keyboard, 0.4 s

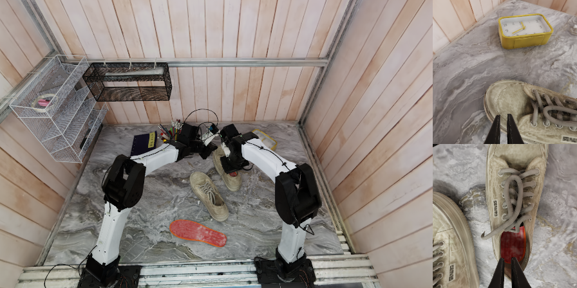R 68 763 506, -9 97 23, 93 0 36, 10. L -6 774 634, 68 58 46, 56 0 -83, 9. Camera 869, 0 76 64, 100 0 0

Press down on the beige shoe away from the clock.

R> a4 f36 w12 L> d2 f29 s2 k2 e1 j1 x1
